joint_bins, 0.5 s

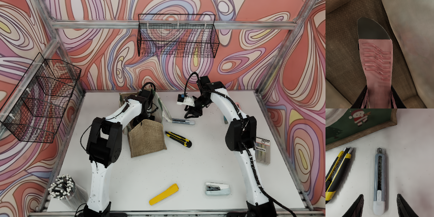R joints 16 150 144 -72 -31 -64, 503 -73 85, 5 55 -83, 99 -11 -2, 50. L joints -19 125 101 -59 4 -10, 420 142 59, 10 -10 -99, -17 -98 8, 30. Camera -117 60 888, 63 0 -77, 0 -100 0

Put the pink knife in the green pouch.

128 128 128 128 128 128 141 129 130 120 138 133 127 0
